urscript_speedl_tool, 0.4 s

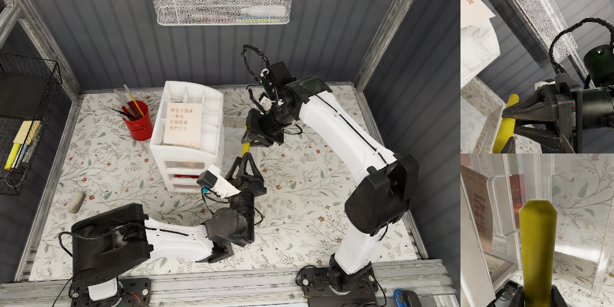R 50 634 433, -51 86 6, 85 51 -11, 18. L 32 594 349, 4 -12 99, 60 -79 -12, 36. Camera 851, 0 85 53, 100 0 0

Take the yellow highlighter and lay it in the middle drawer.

speedl(in_tool([0.030, 0.008, 0.067, -0.22, 0.18, -0.08]), a=5) # right
rq_move(255) # right
speedl(in_tool([0.099, 0.027, 0.048, -0.02, 0.01, 0.13]), a=5) # left
rq_move(160) # left
